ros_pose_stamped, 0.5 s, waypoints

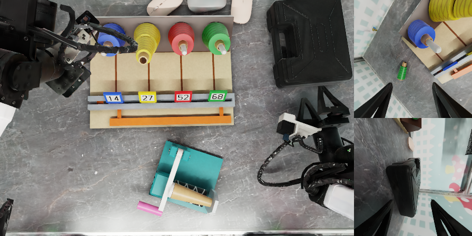R 396 -374 76, 97 12 -22, 23 -6 97, 71. L 451 214 175, 36 6 -93, -65 -70 -29, 76. Camera 278 -4 719, 10 -3 -99, 0 -100 3
right_pose: {position: {x: 0.3962, y: -0.3742, z: 0.0764}, orientation: {x: 0.544, y: 0.561, z: 0.486, w: 0.392}}
right_gripper: {position: 0.0715}
left_pose: {position: {x: 0.4510, y: 0.2135, z: 0.1754}, orientation: {x: -0.910, y: 0.372, z: -0.157, w: 0.096}}
left_gripper: {position: 0.0764}

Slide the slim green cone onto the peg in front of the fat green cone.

right_pose: {position: {x: 0.3962, y: -0.3740, z: 0.0765}, orientation: {x: 0.543, y: 0.561, z: 0.486, w: 0.392}}
right_gripper: {position: 0.0714}
left_pose: {position: {x: 0.4759, y: 0.3366, z: 0.0893}, orientation: {x: -0.884, y: 0.461, z: -0.080, w: -0.029}}
left_gripper: {position: 0.0772}
